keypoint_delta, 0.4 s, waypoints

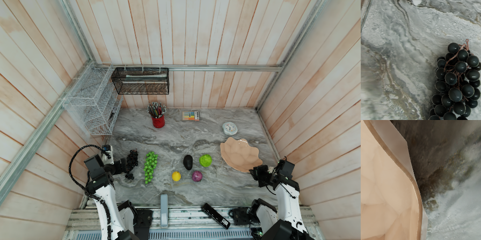R 396 831 302, -25 77 58, 14 62 -77, 3. L -343 759 323, -12 71 70, 98 -1 18, 91. Camera 910, 0 78 63, 100 0 0

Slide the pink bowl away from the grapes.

R522505493506488514508485524 L500500500504500501496500499
